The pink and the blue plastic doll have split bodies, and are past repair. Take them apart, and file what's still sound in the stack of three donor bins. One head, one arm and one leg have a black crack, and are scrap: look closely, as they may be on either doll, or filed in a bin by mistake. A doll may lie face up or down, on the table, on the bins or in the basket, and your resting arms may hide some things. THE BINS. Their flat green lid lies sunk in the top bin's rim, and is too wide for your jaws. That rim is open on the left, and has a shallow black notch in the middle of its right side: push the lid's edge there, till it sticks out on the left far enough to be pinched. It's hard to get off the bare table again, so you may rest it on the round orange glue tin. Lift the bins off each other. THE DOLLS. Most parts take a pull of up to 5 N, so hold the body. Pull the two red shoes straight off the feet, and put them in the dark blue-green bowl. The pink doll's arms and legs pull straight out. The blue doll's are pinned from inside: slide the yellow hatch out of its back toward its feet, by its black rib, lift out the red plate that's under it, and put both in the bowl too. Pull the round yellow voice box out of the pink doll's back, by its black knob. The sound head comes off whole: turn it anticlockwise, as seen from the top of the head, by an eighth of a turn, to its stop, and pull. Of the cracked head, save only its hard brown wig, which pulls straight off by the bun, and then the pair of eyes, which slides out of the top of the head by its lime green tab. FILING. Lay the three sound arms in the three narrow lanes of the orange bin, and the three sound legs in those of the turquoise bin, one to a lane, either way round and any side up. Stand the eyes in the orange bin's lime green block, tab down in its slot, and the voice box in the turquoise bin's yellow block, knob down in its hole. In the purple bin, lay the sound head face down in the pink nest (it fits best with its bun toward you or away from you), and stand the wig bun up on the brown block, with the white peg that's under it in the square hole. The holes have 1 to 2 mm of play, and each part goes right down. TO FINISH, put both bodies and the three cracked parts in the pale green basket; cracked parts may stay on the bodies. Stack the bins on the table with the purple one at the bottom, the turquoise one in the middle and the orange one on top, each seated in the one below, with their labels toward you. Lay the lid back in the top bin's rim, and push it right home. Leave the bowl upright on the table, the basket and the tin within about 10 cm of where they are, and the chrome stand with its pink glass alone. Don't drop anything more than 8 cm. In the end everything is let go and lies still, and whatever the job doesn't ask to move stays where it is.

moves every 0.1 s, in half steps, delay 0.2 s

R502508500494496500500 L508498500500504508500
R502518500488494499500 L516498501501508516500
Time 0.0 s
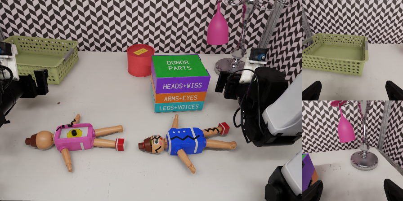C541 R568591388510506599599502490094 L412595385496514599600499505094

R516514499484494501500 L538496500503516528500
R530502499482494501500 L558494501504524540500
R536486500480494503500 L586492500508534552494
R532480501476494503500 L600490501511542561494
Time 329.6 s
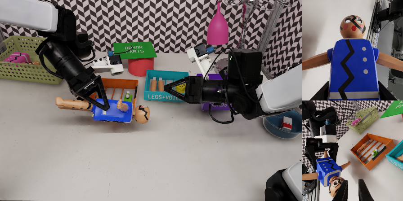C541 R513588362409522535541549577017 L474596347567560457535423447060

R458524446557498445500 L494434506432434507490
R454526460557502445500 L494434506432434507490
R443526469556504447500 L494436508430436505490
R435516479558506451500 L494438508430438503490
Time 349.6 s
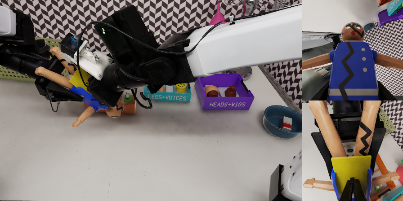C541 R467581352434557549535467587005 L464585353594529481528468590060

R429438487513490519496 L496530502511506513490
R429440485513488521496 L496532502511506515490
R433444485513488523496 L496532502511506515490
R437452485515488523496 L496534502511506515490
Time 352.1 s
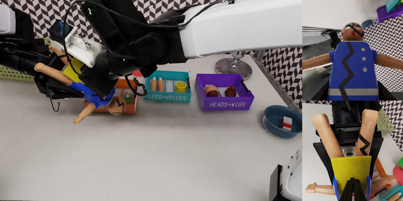C541 R465576352437561548535467588005 L465582354595526482526469591060

R492510490508484494496 L498514500506502504490
R492510490508484494496 L496514500506502504490
R492510490508486494496 L496514500508502504490
R494512490508486492496 L496512498506502504490
R500520492506490490496 L496512498504502504490
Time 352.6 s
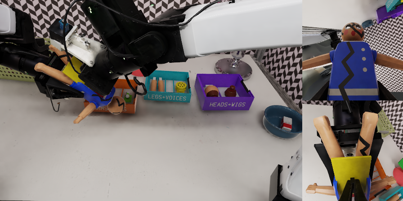C541 R463574352434559547534467588005 L465582354595526482526468591060

R502522492504492490496 L498510496
R504522492502494490496 L498510496
R504522494500496492496 L496510496
R506522496498498494496 L496510496
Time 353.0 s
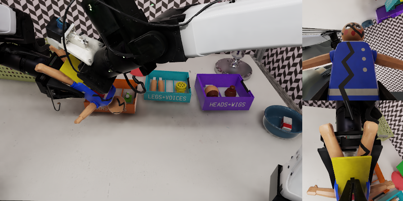C541 R463574352434558547531464588005 L465583354595526482526467591060

R506522496498498494496 L496510496
R504518496498502496507 L496510494
R502514498498504500500 L496508494
R502508498496506502500 L496506496
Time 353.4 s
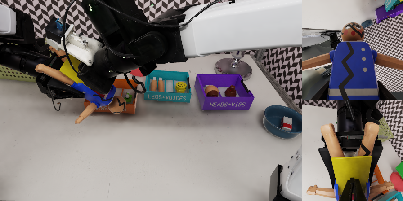C541 R463574352433558547530463588005 L465583354595526482526467591060

R500502498496508504500 L498504496
R498498500496510502500 L498502496
R494494498496510502500 L498502496
R492488500496510502500
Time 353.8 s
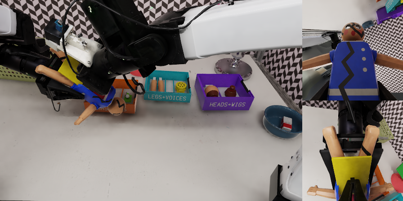C541 R462574351433557547530463588005 L465584354594527481527467591060

R492486504496510498500
R496492508494510494500 L498494502
R502514506491510486500 L500488504498496494490
R510574496481508469500 L506470508501494488490
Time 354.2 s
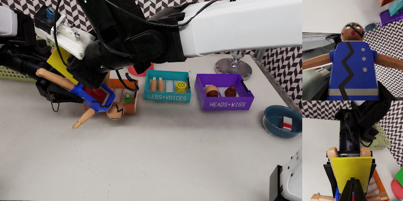C541 R457559351425543550535462586005 L464588352592534478533469589060

R510618492476508457500 L510466508501494486490
R510638490472506453500 L510466508501494486490
R509646488470506451500 L510468508501494486490
R511660488470506449500 L508468508503496486490
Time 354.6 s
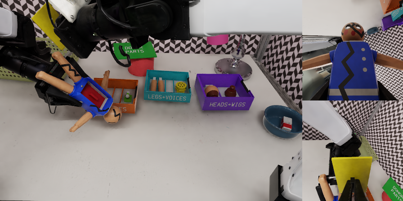C541 R455546352422532553541461583005 L464588352591534479532470590060

R512670491468506447500 L508472506503496488490
R512678491468504445500 L506478504502498492490
R514678493468504445500 L502484502
R514678493468504445500 L500490500
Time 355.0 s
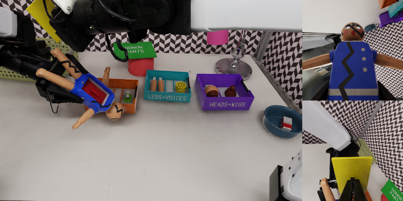C541 R455544352421531554541462583005 L465586353594529481529469590060

R514678493468504445500 L500494498
R516670491470504447500 L500498496
R521644489474504451500
R527612487480502459500
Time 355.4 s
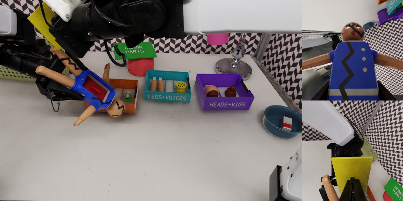C541 R453552353424538553540463584005 L465584354594528481528468590060

R529582485485500467500
R527560487489500473500
R525548489491500478500
R518536491493500484500
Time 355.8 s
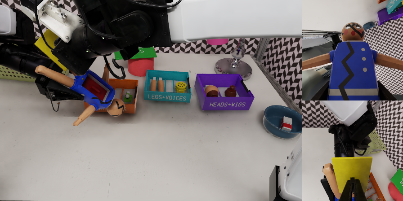C541 R454562352429549551537464586005 L465584354594528481528468590060

R514526493495500488500
R508518496496500492500
R504508498
hold
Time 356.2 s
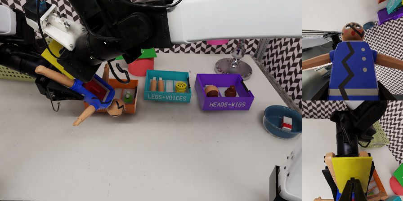C541 R457566351433555549535465587005 L465584354594528481528468590060

hold
R498496502
R498496502
R498496502
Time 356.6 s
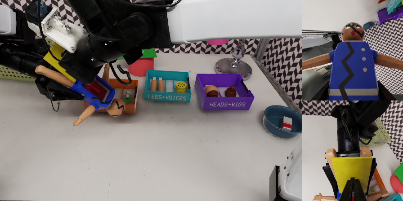C541 R457567351434557549534465587005 L465584354594528481528468590060

R498496502
R498496502
R498496502
R498496502
R508496496500500500490
R518496493498502498495
R545490482494508498496
R571484471490512498496
R612478465484522499496
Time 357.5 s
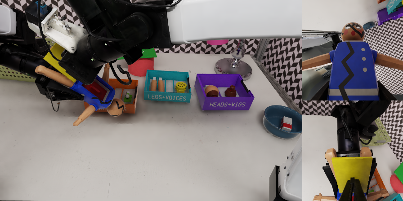C541 R458567350435558549535465587005 L465584354594528481528468590060

R640472464480530501496
R659486473474538501496
R669504482468544499496
R673528492464548496496
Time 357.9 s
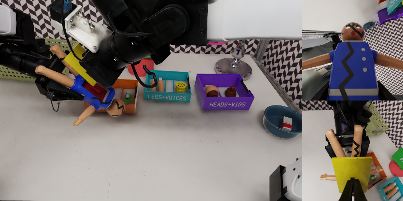C541 R475563344439561551544473585005 L465584353594529481528468590060

R674542500460552494496
R672550502460552494496
R664550497458550494496
R658554495458548496496
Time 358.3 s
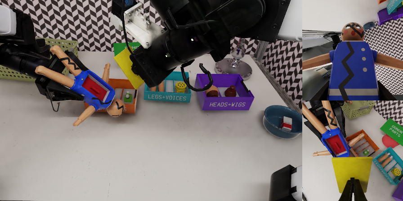C541 R500566346453569555565485574005 L465584353594529481528468590060

R650556495456546498496
R644560495456544498496
R638558492458542500496
R631558492458540500496
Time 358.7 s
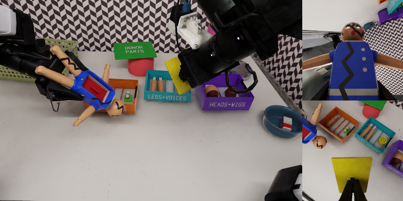C541 R525573350470579553585496553005 L465584353594529481528468590060

R625558492460540502496
R622558494462538502496
R620562495460538502496
R618566497458538502496
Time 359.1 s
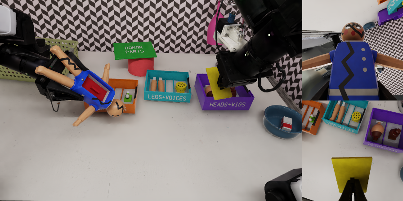C541 R549580354485588546597504524005 L465584353594529481528468590060

R616566499458538502496
R616564501460540504496
R618558503462542504496
R616548509466544504496
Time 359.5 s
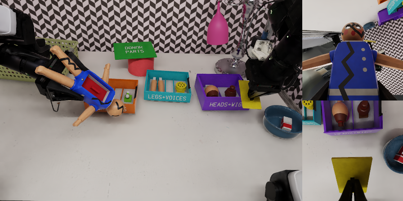C541 R571592356497596528600505493005 L465584353594529481528468590060

R611542515468542505496
R599536517472538503496
R589532514476534501496
R570526511484526501496
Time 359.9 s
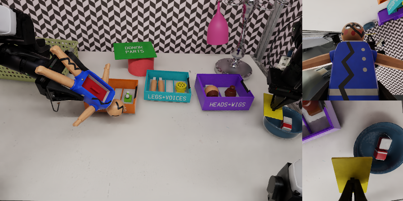C541 R590602360500600510594504467005 L465584353594529481528468590060

R555524513490520500496
R530530501492512500496
R512538493492506502496
R503532486494504504496
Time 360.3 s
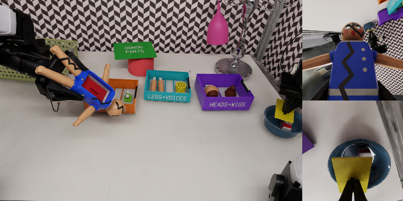C541 R600608364501600503590501456005 L465584353594529481528468590060

R497530478492504504496
R495520476492504504496
R497512478492502504496
R497508480492502504496
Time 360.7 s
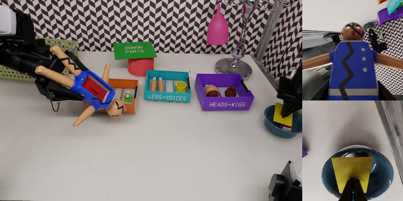C541 R600612364501600503589500455005 L465584353594529481528468590060

R497506480492502504496
R497506478492502504496
R497506478492502504496
R497506478492502504514
R497504482492500504514
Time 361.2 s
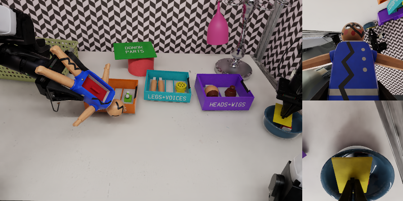C541 R601613364501600503589500455005 L465584353594529481528468590060

R497502486494500504511
R496502492
R498500496
hold
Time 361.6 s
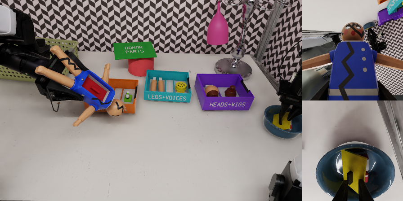C541 R600613362500600500589500454017 L465584353594529481528468590060

hold
hold
hold
hold
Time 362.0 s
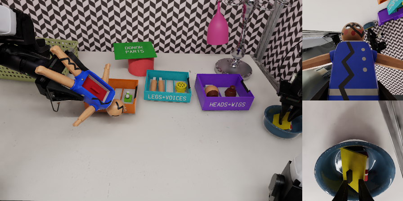C541 R600613361500600499589500454017 L465584353594529481528468590060

R498494500
R498490498
R496478496
R494466492
R498452502
R501436514508496498500
R485428521518488497500
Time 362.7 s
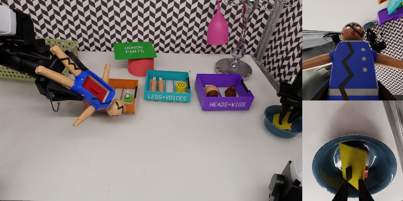C541 R599613359498600495589500454017 L465584353594529481528468590060

R465428518522480497500
R428434507528468499500
R400440503534458502500
R374448496538450504500
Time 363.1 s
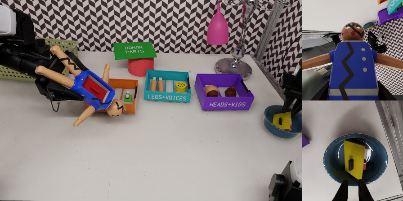C541 R597604361500600503591501459017 L465584353594529481528468590060

R366450500544446504500
R362452506548442504500
R359454510550442504500
R359456514552442504500
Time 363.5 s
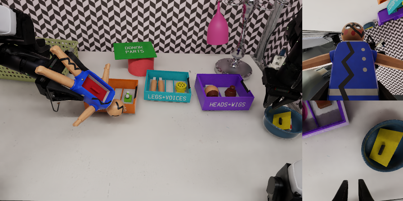C541 R576598357496598517599506487017 L465584353594529481528468590060

R359456514552442504500
R357454516554444506500
R357452518554446508500
R357452518554446508500
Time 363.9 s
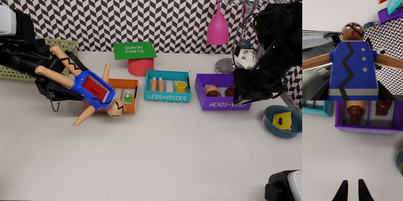C541 R553594355485593534597507524017 L465584353594529481528468590060

R357450518556448511500
R353446515557448513500
R349442513557446513500
R345436511559444515500
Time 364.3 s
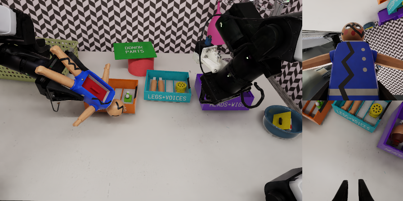C541 R530591353470585543583501555017 L465584353594529481528468590060

R343436511559442515500
R344444507557440515500
R342446503555440515500
R348448501551442516500
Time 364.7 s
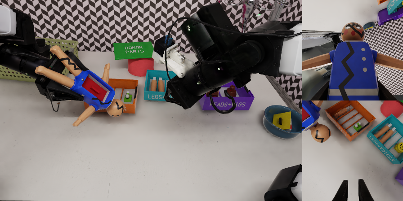C541 R508587351453575547561489579017 L465584353594529481528468590060

R352444499549446516500
R370436502543454520500
R380426503539460522500
R406424506533470524500
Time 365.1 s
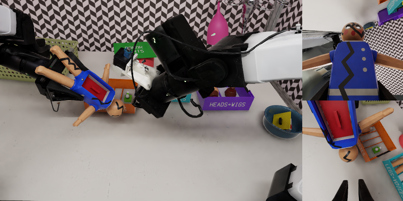C541 R489590348442570542536475590017 L465584353594529481528468590060

R426430503525478523500
R448438502519484523500
R458440500515488521500
R462442500513492521500
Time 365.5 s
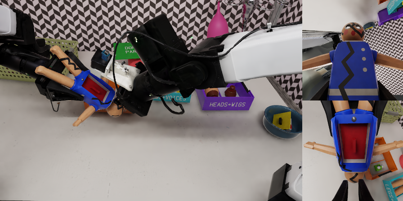C541 R481588349437565542527468591017 L465584353594529481528468590060

R464446500511494521500
R466446500509494520500
R466446500509494518500
R472452501509494516500
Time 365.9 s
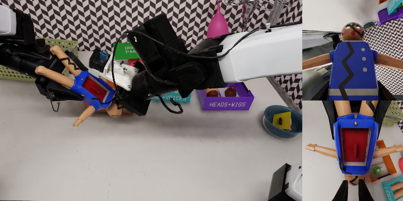C541 R480587349435564542526467591017 L465584353594529481528468590060

R480464501507496512500
R490482500504498508500
R498492500
hold
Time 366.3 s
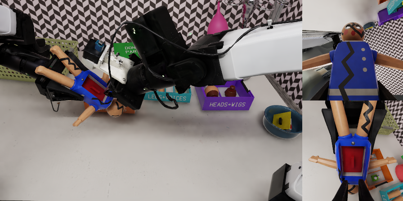C541 R477581349430558542526466590017 L465584353594529481528468590060

hold
hold
hold
hold
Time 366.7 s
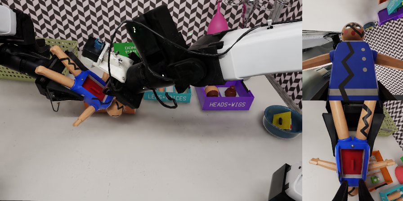C541 R476581349429557542526465590017 L465584353594529481528468590060

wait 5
R502504500
R502506500
R502506500
R502506500
R502506500
R492508502498502498500
R482510503496506498500
R476514507496506498500
R471518513496506498500
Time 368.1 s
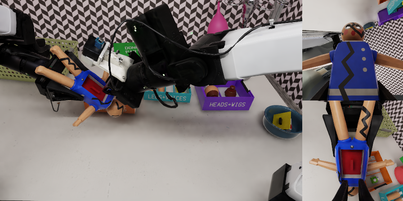C541 R476580349429556542526466590017 L465584353594529481528468590060

R473516519498506500500
R473508523500506502500
R471504523502506504500
R469500525502506506500
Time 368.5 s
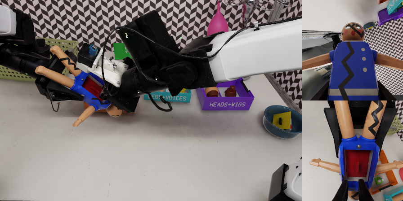C541 R474585349431560540525467591017 L465584353594529481528468590060

R471502525502506506500
R471502525502506504500
R475502523502506504500
R477500519500506504500
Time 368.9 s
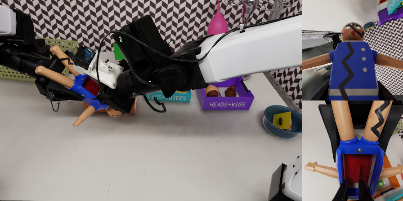C541 R471587351431559541525467591017 L465584353594529481529468590060

R483498515500506504500
R483496515500506504500
R485496515
R485496515
